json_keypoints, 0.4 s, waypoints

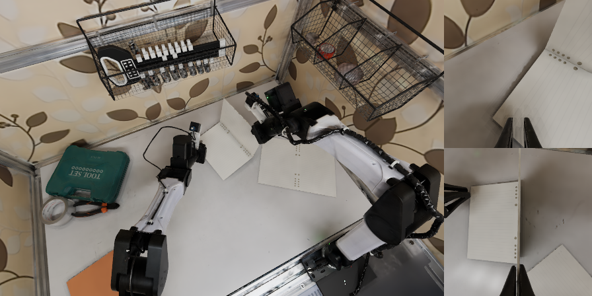R 451 -244 159, 48 21 -85, 23 -97 -11, 2. L 548 -66 47, 61 -53 -58, -65 -76 1, 12. Camera 170 16 766, 40 -19 -90, -43 -90 1
{"right": {"points": [393.7, -269.1, 261.4, 448.5, -233.5, 160.1, 453.6, -255.1, 157.7]}, "left": {"points": [474.7, -2.6, 117.6, 537.9, -78.5, 47.6, 558.7, -54.2, 47.3]}}

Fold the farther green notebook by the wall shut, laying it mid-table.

{"right": {"points": [393.1, -268.8, 257.0, 445.5, -234.7, 154.2, 450.0, -254.0, 152.0]}, "left": {"points": [474.5, -2.8, 118.9, 537.6, -79.1, 49.2, 558.2, -55.1, 48.8]}}
